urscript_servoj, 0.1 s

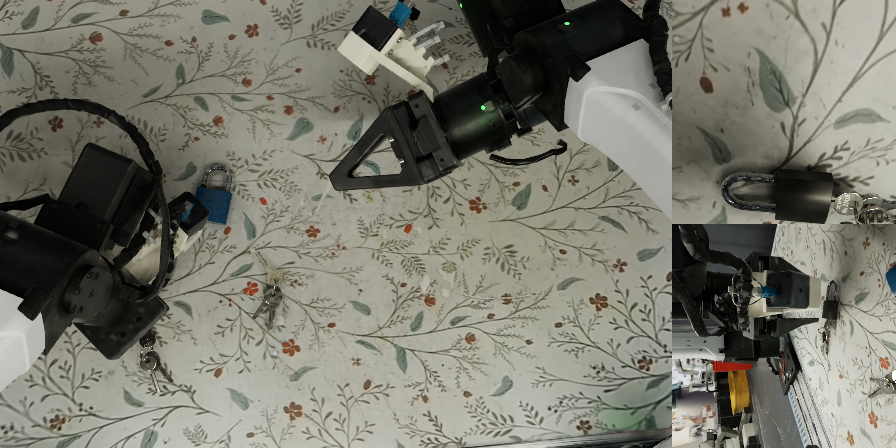R joints 18 112 83 -57 -71 -4, 300 -33 167, -29 90 -32, 23 -26 -94, 20. L joints -27 89 56 -58 0 22, 220 190 50, -2 2 -100, -76 -65 1, 51. Camera 164 8 760, 16 -4 -99, -9 -100 3
servoj([0.3197, 1.9556, 1.4544, -0.9977, -1.2355, -0.0721]) # right
rq_move(202) # right
servoj([-0.4786, 1.5601, 0.9702, -1.0051, -0.0081, 0.3788]) # left
rq_move(115) # left

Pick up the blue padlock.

servoj([-0.5279, 1.6653, 1.1306, -1.0378, 0.0036, -0.0470]) # left
rq_move(97) # left
